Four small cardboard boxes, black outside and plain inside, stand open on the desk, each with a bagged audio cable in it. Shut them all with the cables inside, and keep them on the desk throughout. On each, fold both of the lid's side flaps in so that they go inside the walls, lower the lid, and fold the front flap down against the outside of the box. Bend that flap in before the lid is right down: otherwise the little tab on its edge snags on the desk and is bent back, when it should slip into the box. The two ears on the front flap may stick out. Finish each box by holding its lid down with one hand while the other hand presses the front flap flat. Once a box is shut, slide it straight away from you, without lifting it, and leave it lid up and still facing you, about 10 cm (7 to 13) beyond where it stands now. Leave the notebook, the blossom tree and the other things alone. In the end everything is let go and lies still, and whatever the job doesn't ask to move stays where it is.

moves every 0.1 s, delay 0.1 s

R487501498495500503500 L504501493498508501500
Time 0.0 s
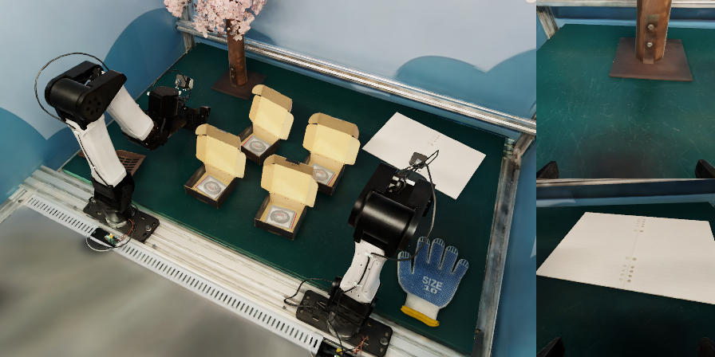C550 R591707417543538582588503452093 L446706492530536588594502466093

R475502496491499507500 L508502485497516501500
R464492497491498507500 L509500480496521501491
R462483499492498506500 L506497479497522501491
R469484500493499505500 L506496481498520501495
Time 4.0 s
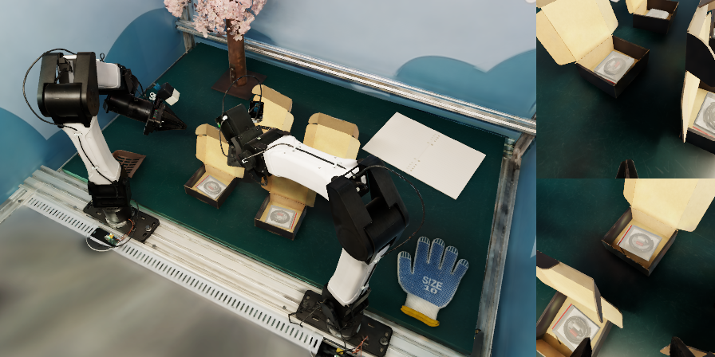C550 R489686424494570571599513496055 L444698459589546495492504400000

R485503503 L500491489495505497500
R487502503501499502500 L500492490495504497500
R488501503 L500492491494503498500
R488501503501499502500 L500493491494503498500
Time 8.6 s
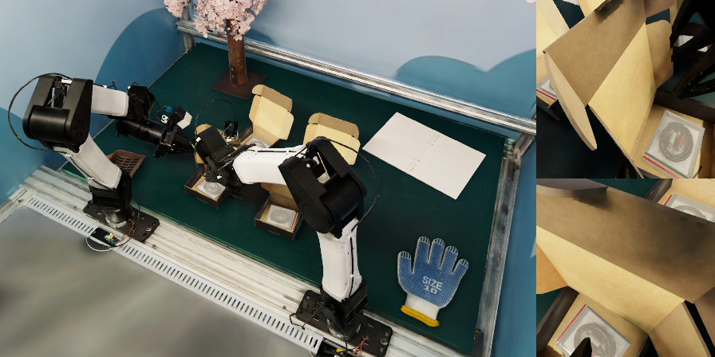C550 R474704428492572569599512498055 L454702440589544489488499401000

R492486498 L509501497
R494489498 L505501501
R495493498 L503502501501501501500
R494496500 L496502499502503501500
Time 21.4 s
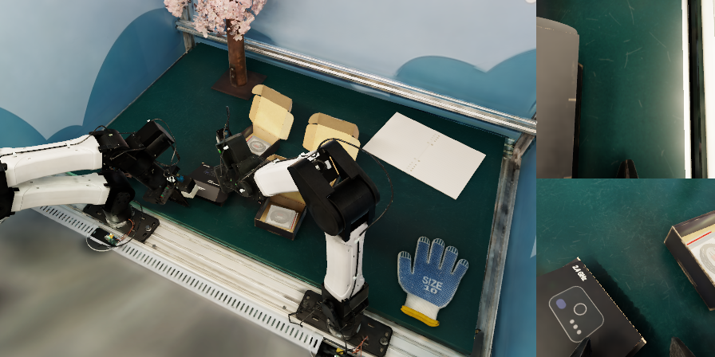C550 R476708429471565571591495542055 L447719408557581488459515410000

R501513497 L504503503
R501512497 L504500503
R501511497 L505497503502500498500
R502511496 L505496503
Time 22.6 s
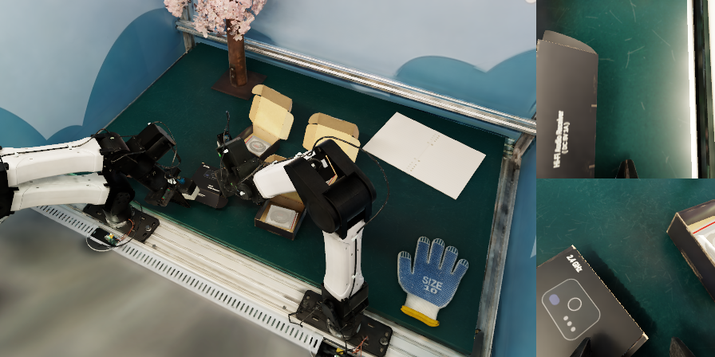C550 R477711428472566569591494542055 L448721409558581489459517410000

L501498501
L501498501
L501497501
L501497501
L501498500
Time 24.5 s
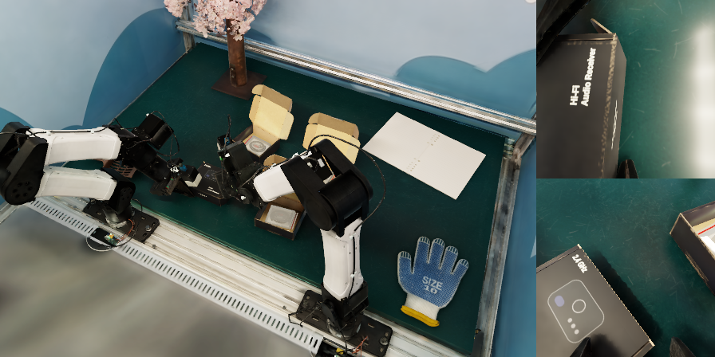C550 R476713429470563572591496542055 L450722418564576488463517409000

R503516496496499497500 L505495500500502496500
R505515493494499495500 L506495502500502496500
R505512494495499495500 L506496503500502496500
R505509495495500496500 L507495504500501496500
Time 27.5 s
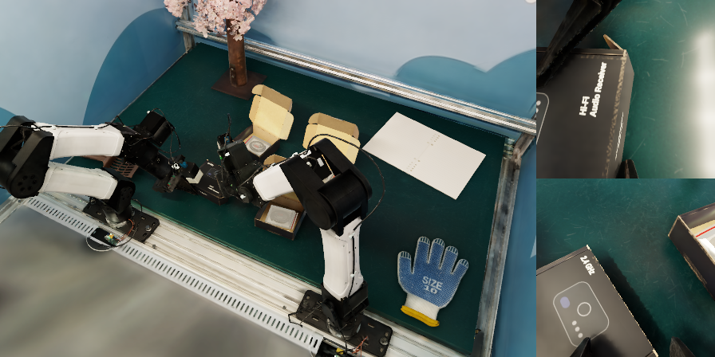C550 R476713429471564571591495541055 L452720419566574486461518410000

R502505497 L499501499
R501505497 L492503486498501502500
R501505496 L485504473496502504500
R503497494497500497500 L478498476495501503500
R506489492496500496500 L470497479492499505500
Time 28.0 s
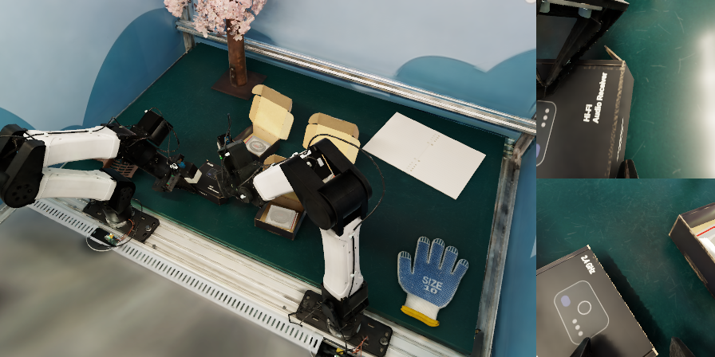C550 R476713429471566570591495542055 L451716418569572489462524411000

R506479485497500497500 L477494489489492507500
R505468482501500500500 L492484495490489505500
R504460473505498503493 L511473496491486501514
R501449469509496507493 L520470498491481499508
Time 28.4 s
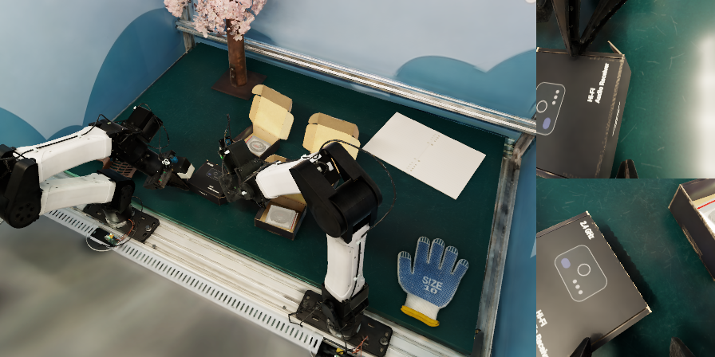C550 R481712419475574562589492545052 L449711418569571491468520407003

R508439469512494511486 L527471499490478498514
R514435472514493513490 L530471505490475496506
R519440479514493513485 L528477510490475496515
R521447487512494512490 L526480513493476496511
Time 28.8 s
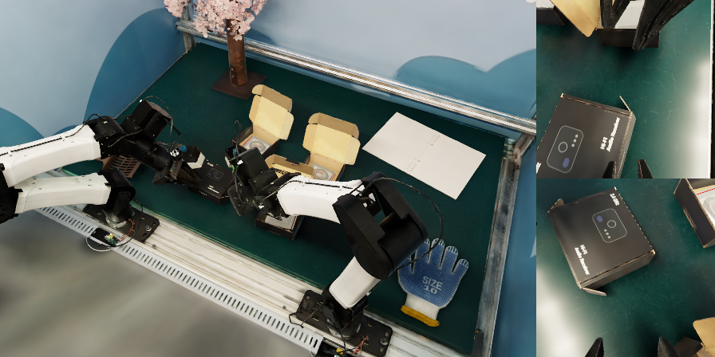C550 R487700404466571562584494553034 L459700413574567493478514403020

R520455494511495511494 L523485514494478496506
R522459496511494511490 L523488513495481496510
R524460496512493512491 L523488513496482495510
R523459498513493512495 L522488513497483495506
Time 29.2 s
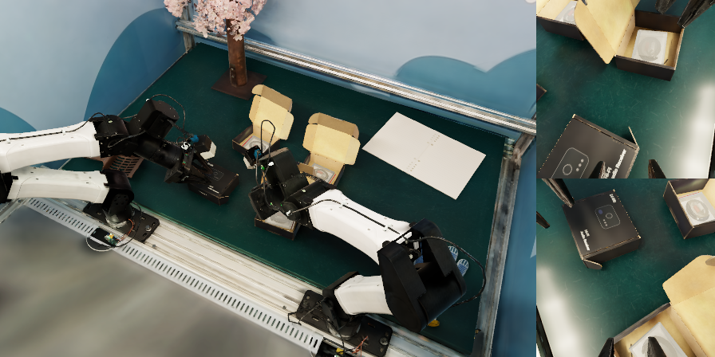C550 R499694398460568561583497556020 L466697414577564498492506401035

R524459501514493512490 L523488512498484495510
R525461503515492512490 L523489512498485494510
R527465505515493511495 L522489511498485494505
R528468505516492509495 L521490511499485494510
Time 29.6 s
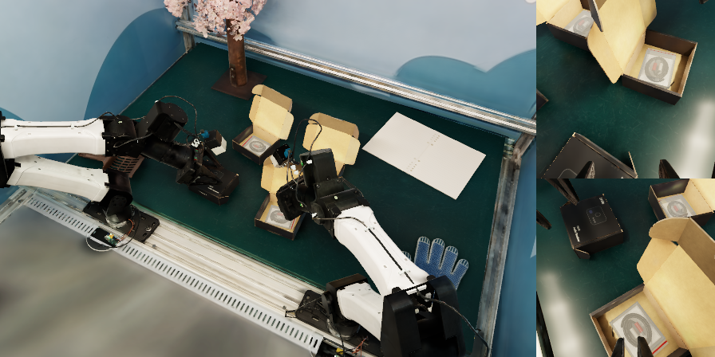C550 R512690396455563563582502557011 L473696414578562502502502400044

R528470506517492508495 L522489511499486494510
R530472508518492507500 L522488512499486493506
R517474508518491505500 L517489512500488494500
R517479508518491503496 L517489511500488494500
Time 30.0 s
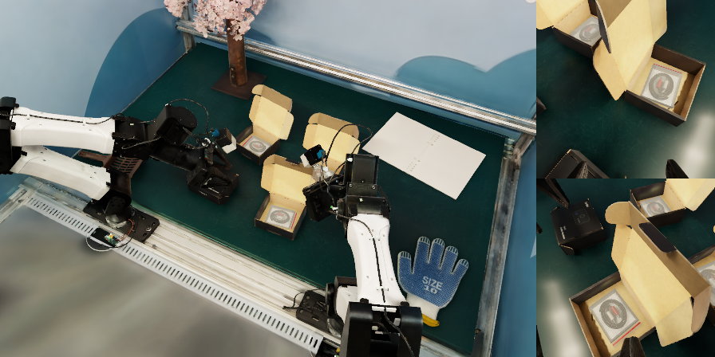C550 R524688395450556566582507557001 L479695414580560507510497401053

R522485509517491502500 L518489510499487494500
R533489511516494502500 L520489510499487494500
R526487512517494500500 L516490510500488495500
R518488511517493498500 L513489510500489495500
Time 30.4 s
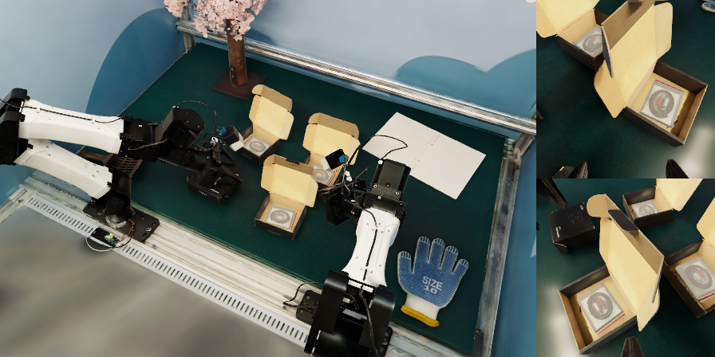C550 R533692395445552566581511558000 L484693413581558510517494402053

R516486512517494497500 L511490510500490496500
R517488512516496496500 L510491509501491496500
R518491513514497496500 L509493508501492497500
R516489513513498496500 L507494508501493497500
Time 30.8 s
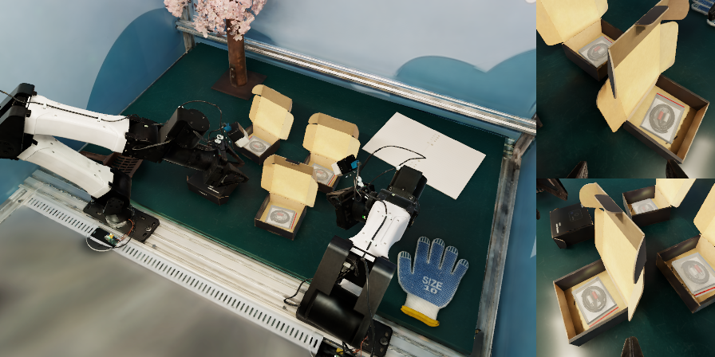C550 R536693395443549566579510561000 L487692414581557512520492402053

R515489513513498496500 L506495508501494498500
R514488513512499495500 L505495508502494498500
R515488514512499495500 L505495507502494498500
R515488514512499495500 L505495507502494498500
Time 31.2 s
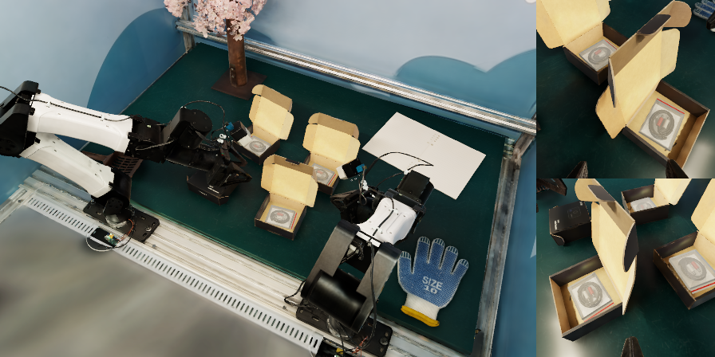C550 R538695395442548566578511562000 L488692414582556513522491403053

R516489514512500495500 L505495507502494498500
R514486515512500495500 L503496507502495498500
R512484515512500494500 L502496507502495498500
R511484514511499494500 L501497508502495499500
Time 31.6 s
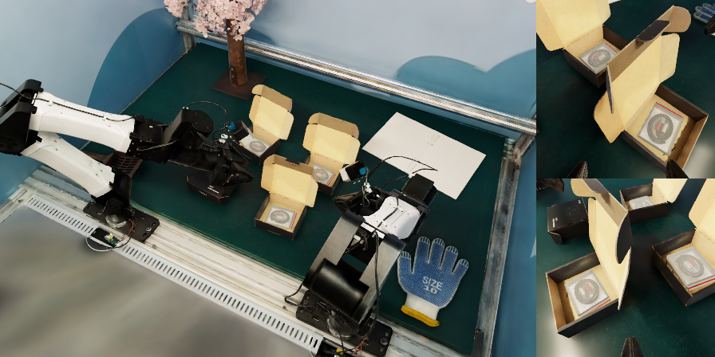C550 R540696395441547566578511562000 L489691413582556514523491403053

R511484514511500494500 L501497507502496499500
R511484515511500495500 L501497507502496499500
R511483515511501495500 L501498506502497499500
R511484514510501495500 L500498504502497500500
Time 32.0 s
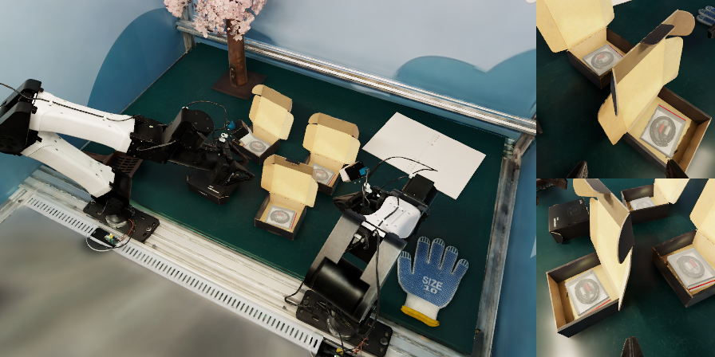C550 R540695395441546567577509563000 L489691415582555517525492404053

R509488512508501495500 L500499503
R506492508506500497500
R503496505503500498500
R502498502 L499502500
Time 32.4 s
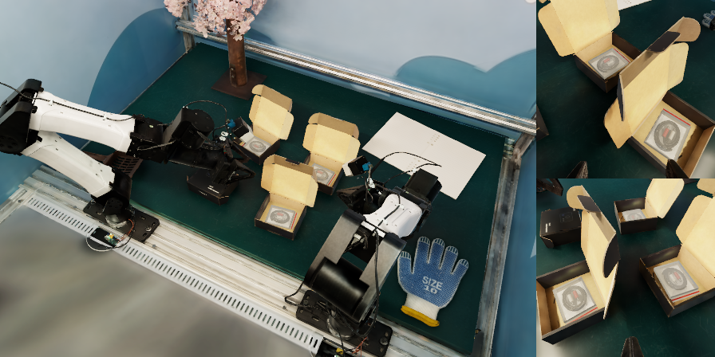C550 R542692398443543570578502563000 L490690415582554519527493404053

L499502499
L499502499
L499502499
hold
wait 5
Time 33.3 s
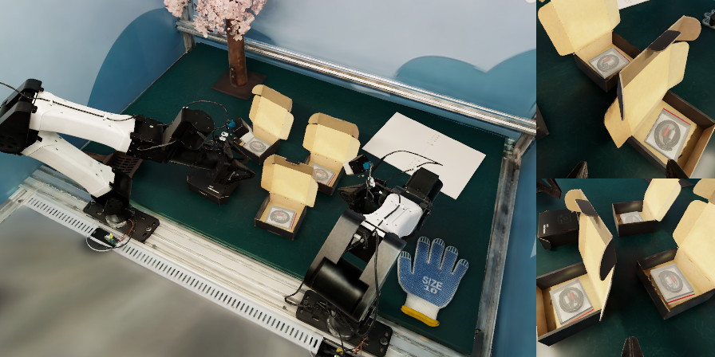C550 R543692398443543570578501563000 L489690415582555519527493404053

hold
hold
hold
hold
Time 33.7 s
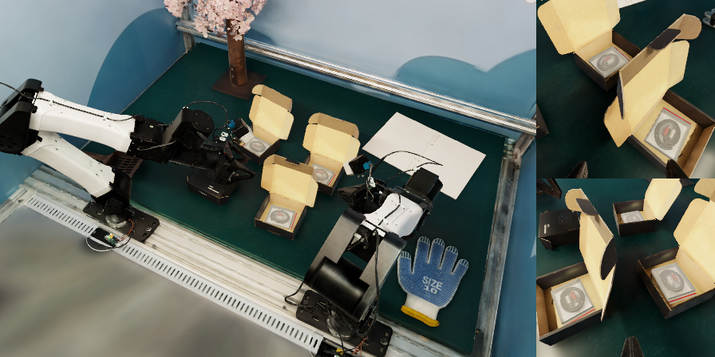C550 R543692398443543570578502563000 L489690415581555519527493404053

R501505510502502498500 L509502502500500497500
R503510519505503496500 L517503504500500494500
R497522525504503497500 L525513506500499494500
R490533527502502498500 L529521506500499494500
R492526521502503498500 L521517505500500494500
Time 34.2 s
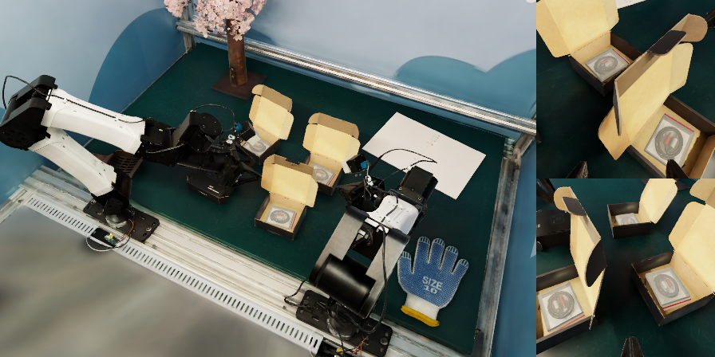C550 R541697403442542570577500563000 L496695416582554519527492404053

R493519521502503498500 L517516506500500496500
R491515521503504498500 L517512506500500496500
R486517517500502499500 L518514508500499497500
R485519512498502500500 L516516508500498499500
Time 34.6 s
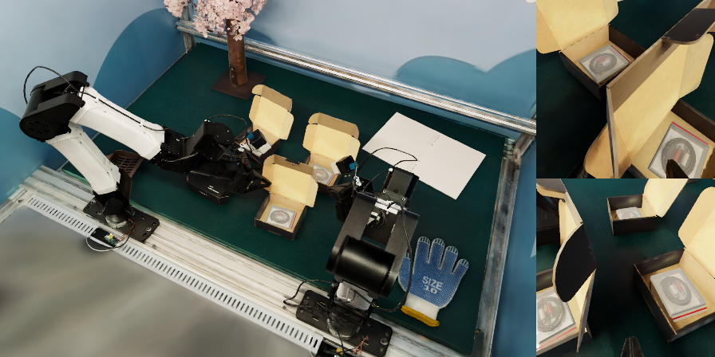C550 R536704408442542569577501564000 L500704417580556519528493404053

R490511502498502500500 L509505504500498498500
R491507492498502500500 L504496499500498498500
R490503484498503499500 L500489492501498497500
R489498482499503499500 L497487486501498497500
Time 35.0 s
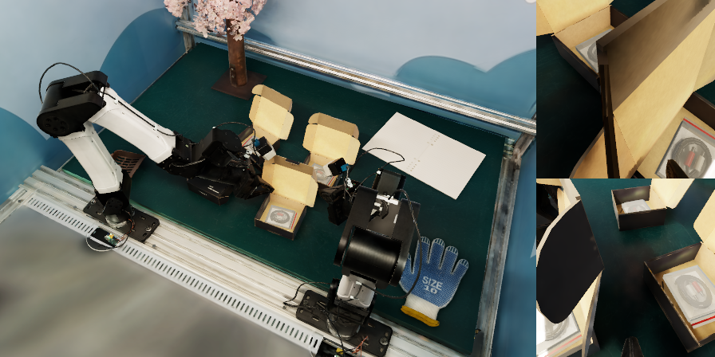C550 R533706407441543569577504563000 L501707417579558520529493405053

R487495486500503498500 L497485483501499497500
R486497491500503499500 L496486485500498497500
R483501495499503499500 L498490489500498498500
R482503499499503499500 L501492491
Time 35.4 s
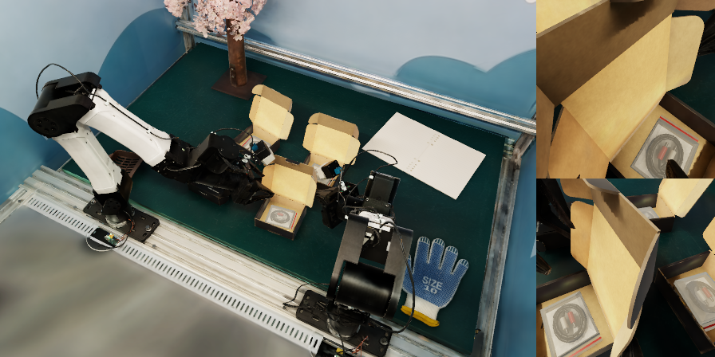C550 R528703404442543569577502564000 L501704410580556519528493404053

R486503501500502499500 L503493494
R491503502 L505492497
R497503501 L505493498500499498500
R497503499501501499500 L504496499
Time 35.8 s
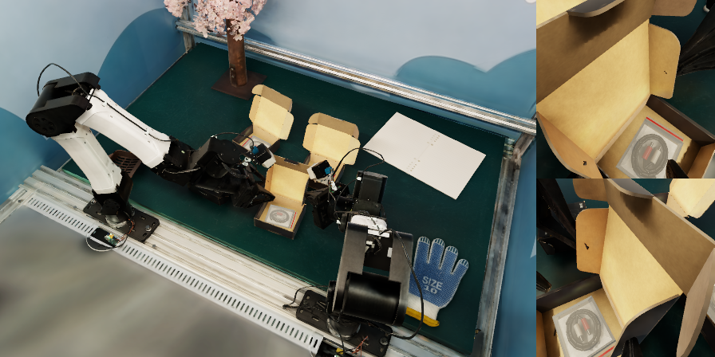C550 R524703404442543569577502564000 L502702408581555519528492404053

R500505492500498499500 L506498498
R503506485499496499500 L508498497
R516503483499497500500 L508499497
R528497483500499501500 L505499497
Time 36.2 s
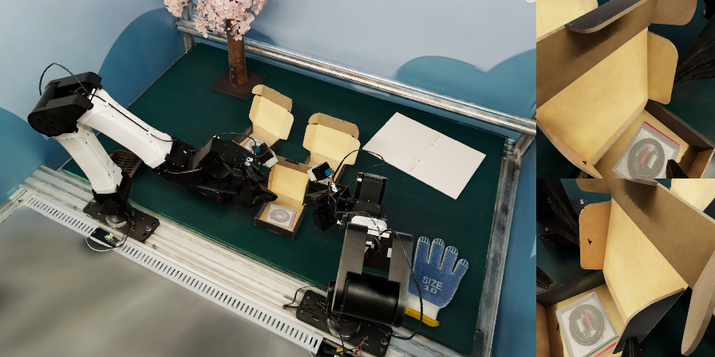C550 R526705402441545567577504564000 L503702407581555520529493405054

R523494488 L502500498
R516484497501499501500 L501500499
R512479504498501501500 L499500499
R513470510498503501500 L491500501500501501500
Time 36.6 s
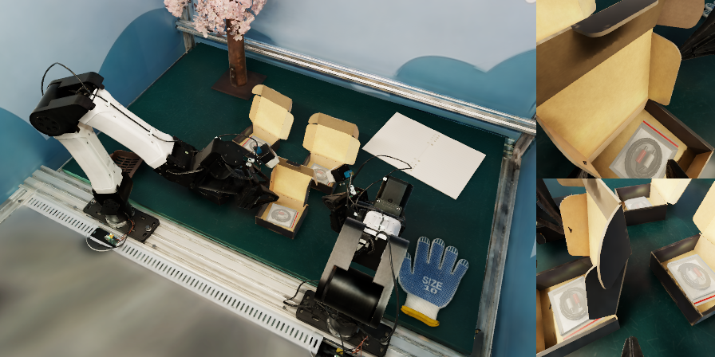C550 R535701401444545569579505561000 L504702407581555520529493405054

R514464513498506501500 L482500502
R512464512497506501500 L474500503500502502500
R508476507496506501500 L476501502500502502500
R503476511498507500500 L479503501501503503500
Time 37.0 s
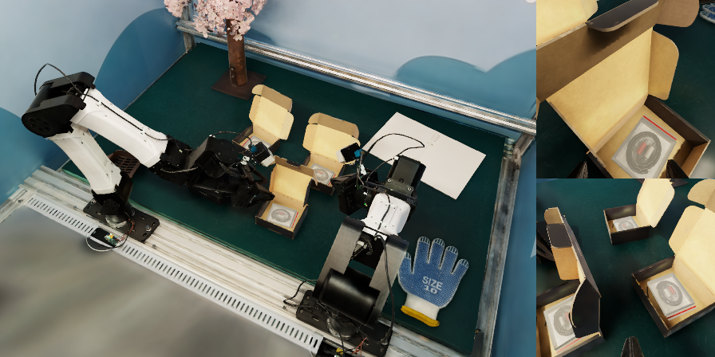C550 R540688407447544572582505557000 L499700407582554519528491404054

R498476515499508499500 L481505502502503504500
R496467521501509498500 L479505502502503505500
R498470520502508497500 L482504502502503504500
R491475522503507497500 L484501502502505504500
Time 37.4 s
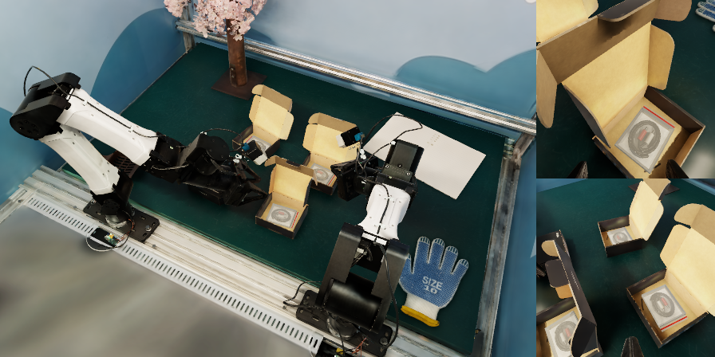C550 R538681411450545574584505554000 L496698407582555518526492404054

R481481523503506498500 L483500501503507505500
R473481526504504498500 L482498501504509505500
R472483528505505498500 L483494499505511505500
R474487530506506498500 L485493498505513505500
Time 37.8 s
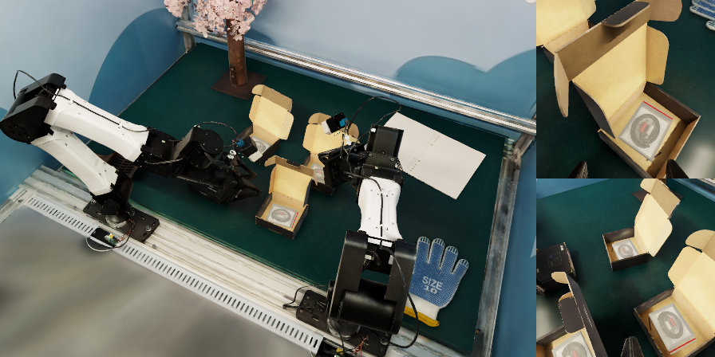C550 R529677416449546573583505556000 L493695407582556515521495402054

R475492528505506498500 L487493497505513505500
R481492524505506499500 L490491497504512504500
R486491523506506499500 L492488496504512503500
R489489521507506499500 L493488496504512502500
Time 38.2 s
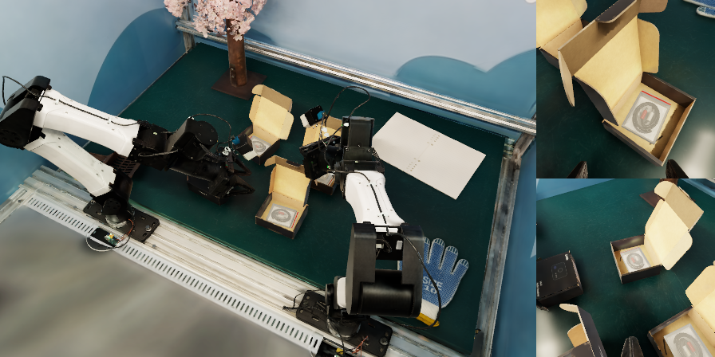C550 R520679421449548572583505556000 L490693407580559509512499401054

R490490520507505499500 L494489496504512502500
R492490517507505500500 L494490497504511501500
R494489516507504500500 L495491497504509501500
R496488513507504500500 L496492497503507500500
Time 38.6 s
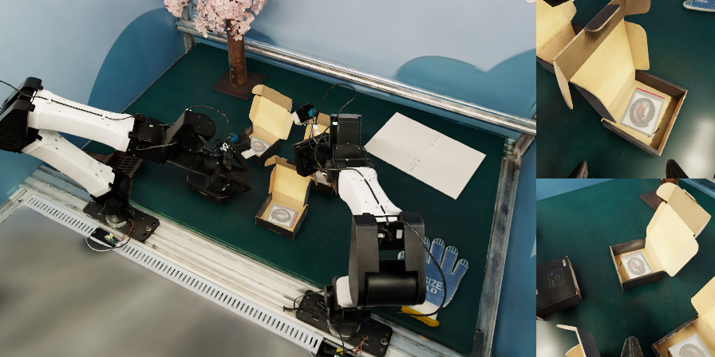C550 R516680423450548573584504555000 L488691407579561504504502400054

R496491511506503500500 L498491498502506499500
R496492510506502500500 L499490500502505499500
R496495510506502500500 L499488501502504498500
R495497509505502500500 L499486501502504498500
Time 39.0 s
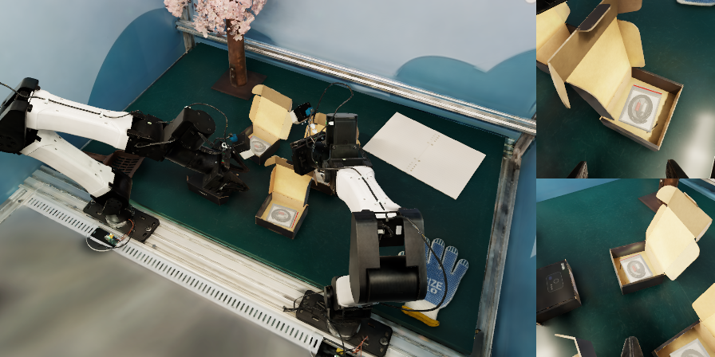C550 R515681425451547573584504555000 L488690407579561502500504400054

R496496508505502500500 L499489501502504498500
R498496506505502500500 L499491501501503498500
R500495506504502500500 L499493500501503498500
R500496505504502499500 L499494499501502498500
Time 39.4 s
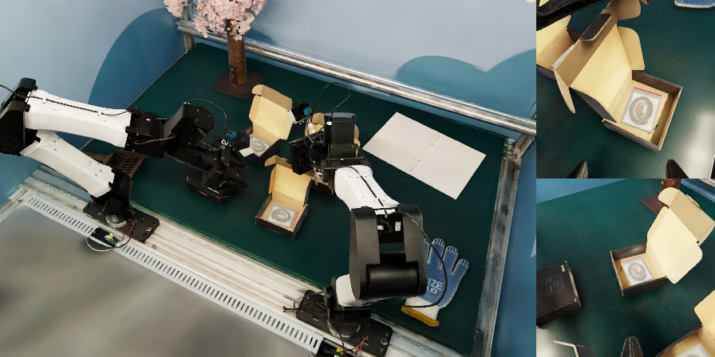C550 R514681425450547573583503555000 L488689407579561502499504400054

R500496505504502499500 L500494500
R500496505504502499500 L500493500
R500497504504502500500 L500494500
R499498503 L500496500
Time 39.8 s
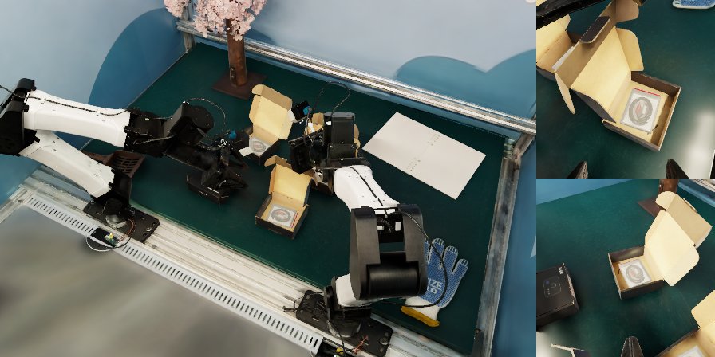C550 R514679426451545575584501554000 L488688407580560501498505400054

L500498500
R500502500
R500503499
R500503499
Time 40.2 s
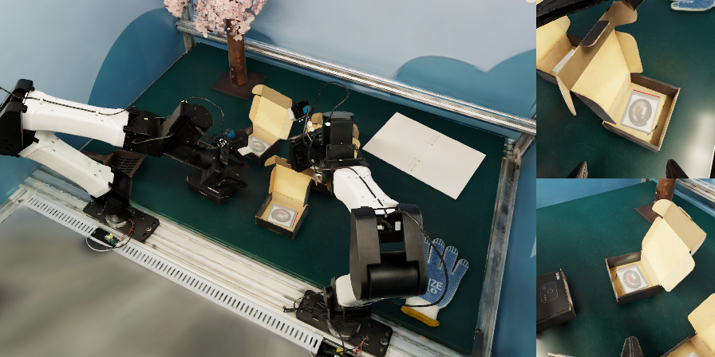C550 R514679427452544576585500553000 L488688407580560501497505400054

R500502499
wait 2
R493508490497493498500
R487515480494486496500
R483520472493480495500
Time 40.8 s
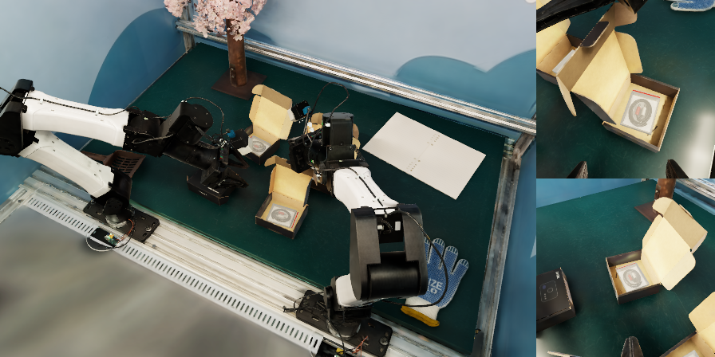C550 R514680426451545574583500555000 L488688407580560501497505400054

R481522467492477494500
R482521467493478495500
R485520467493479495500
R489514476495485497500
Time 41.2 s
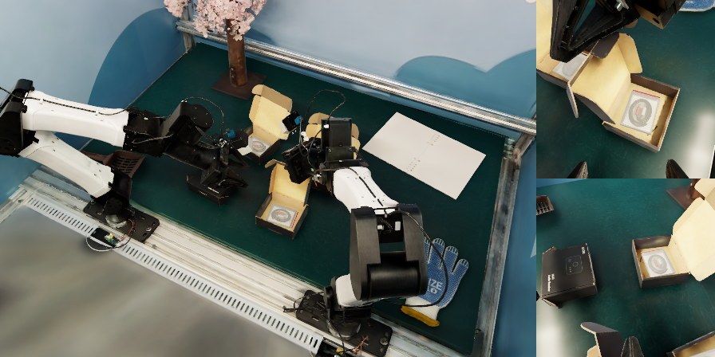C550 R509686419441552562572500569000 L488687407580560501497505400054

R493508485497491499500
R498493502501500503500
R501482514504507507500
R503483517504509506500
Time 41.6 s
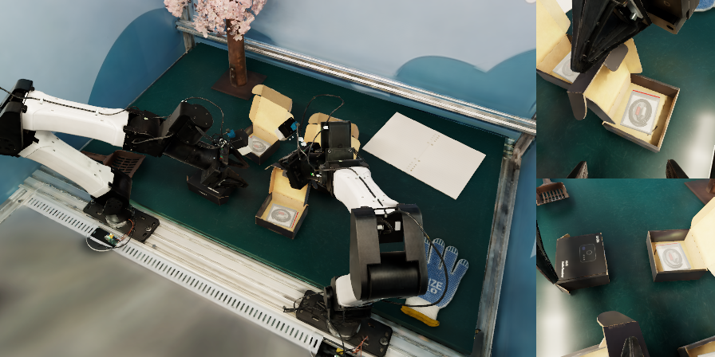C550 R508686418439552560570501571000 L488687407580560501497505400054

R506486516504511504500
R513494507503501501500
R518499498502491500500
R524501491503483500500
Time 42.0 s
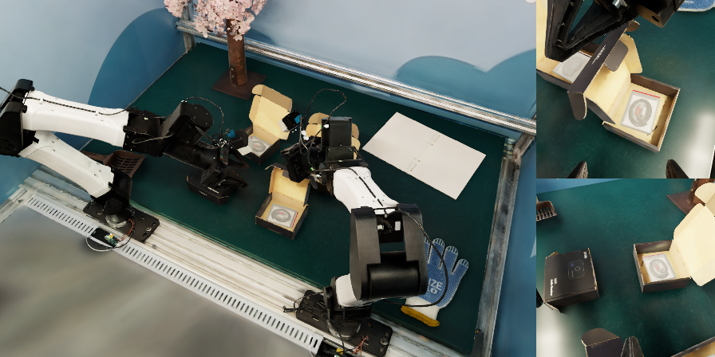C550 R512684421441548565574500567000 L488687407580560501497505400054

R524501485503478499500
R523496486506476500500
R523493489508476500500
R520504497508483500500
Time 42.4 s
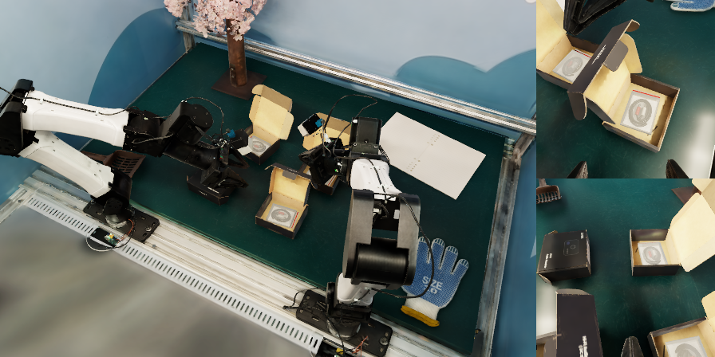C550 R524686420434549557564497576000 L488687407580560501497505400054

R516515503507489500500
R507514503505493501500
R502521498503496502500
R498527492501498502500
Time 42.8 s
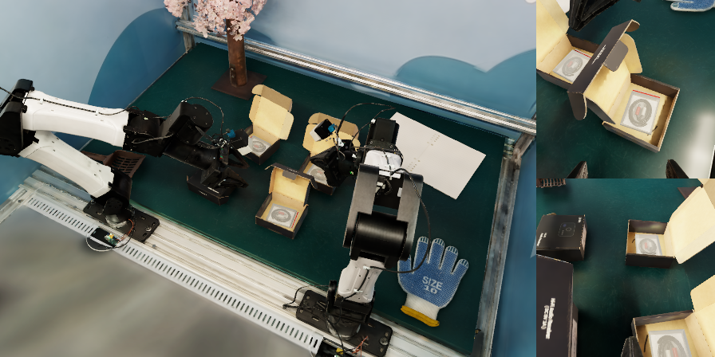C550 R528692422432548555559493580000 L488687407580560501497505400054

R497527490499499503500
R494516482496499501500
R491504474495500499500
R487496464495500493500
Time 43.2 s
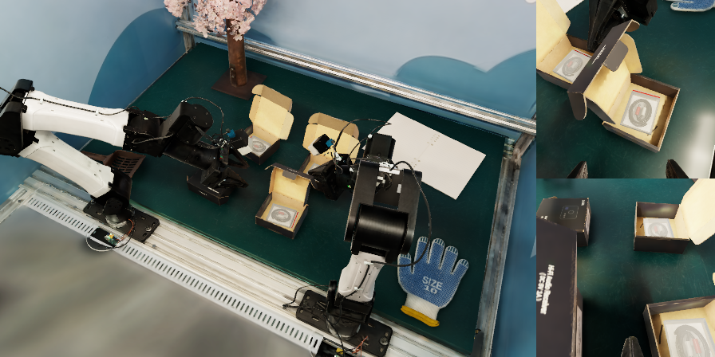C550 R527701416432551553560496580000 L488687407580560501497505400054

R484491457494500488500
R482494456494500484500
R484503456492500483500
R486517455490501483500
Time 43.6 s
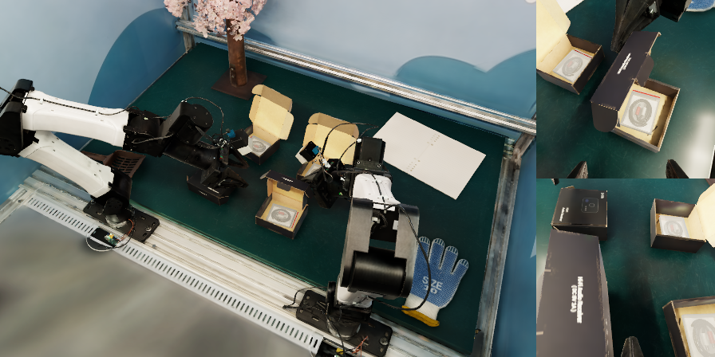C550 R520696405440560553556485581000 L488687407580560501497505400054

R488525457490502483500
R489529463491501484500 L507499501500502498500
R492529471493501484500 L514498502500504496500
R497528479492501486500 L525506508501505495500
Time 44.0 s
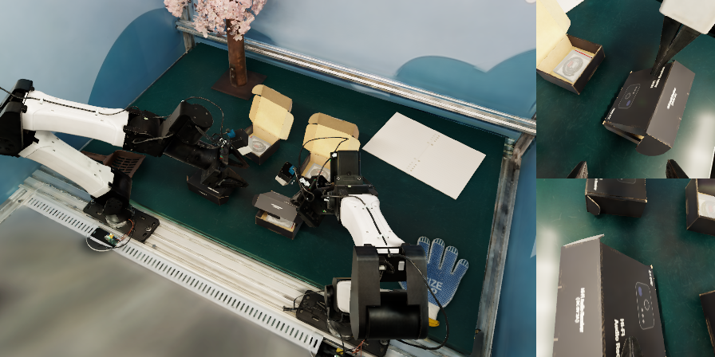C550 R514703396447570548551482584000 L488687407581559501497505400054

R500527482492502488500 L533514512501506495500
R503519487494502492500 L529512509501506495500
R499510482494503495500 L528514508501506495500
R494501477495504498500 L528516508501505495500
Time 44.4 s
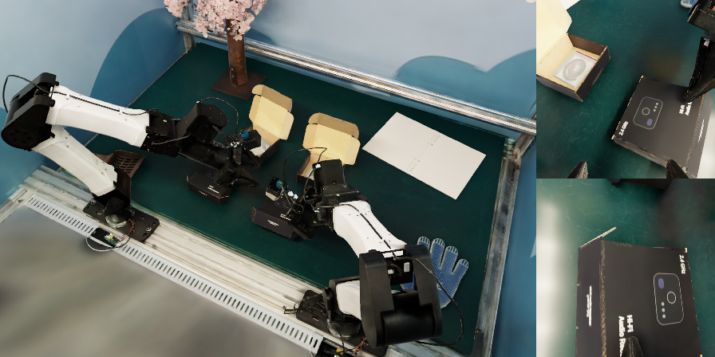C550 R512709391455578544550481585000 L497694412581559499495505400054

R493498478496503499500 L524516507501504497500
R489501474498503501500 L519518505501503498500
R485507470499503501500 L517514502501502497500
R483522471500499501500 L517516500501502497500
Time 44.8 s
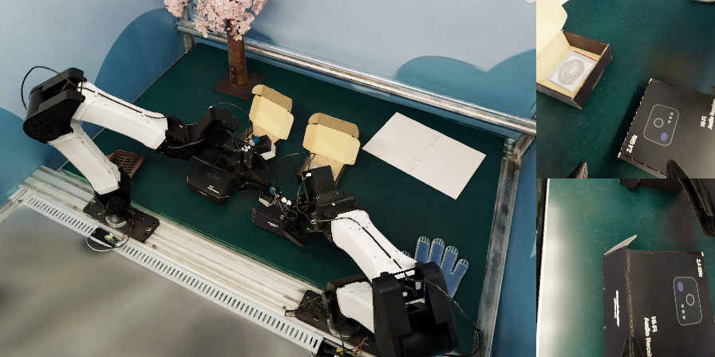C550 R507709384454577544549481585000 L501700414580560499494505400054

R487530480502498502500 L514521499
R498530499 L511520498
R504521511502500501500 L507518497
R507506526503500501500 L503517497500501499500
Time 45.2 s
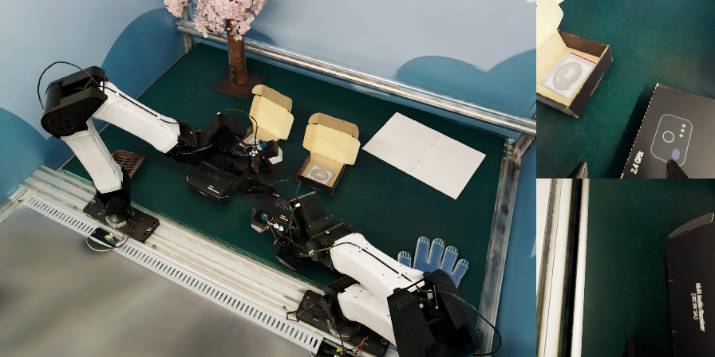C550 R506720378453578541547482587000 L505705415581559499494505400054

R510498532503499502500 L499518497
R506494525503498502500 L497521497
R502491517504496502500 L497523497500501501500
R498491509503496501500 L496529496
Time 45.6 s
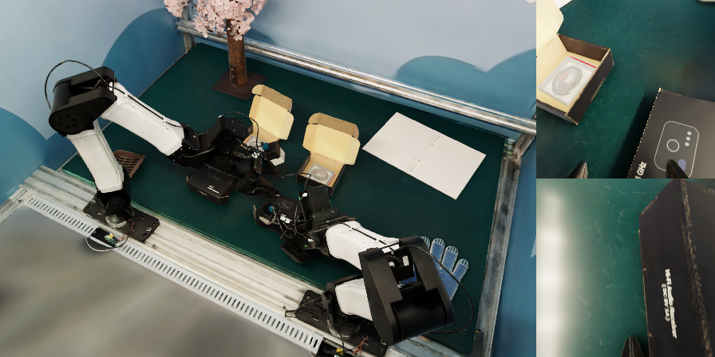C550 R510723385456579542550483585000 L507707415582557499494506400054

R497491506503497502500 L494531496
R497491506502498502500 L494530496499501502500
R498491505502498502500 L494526496
R498491505502498502500 L492527495499501504500
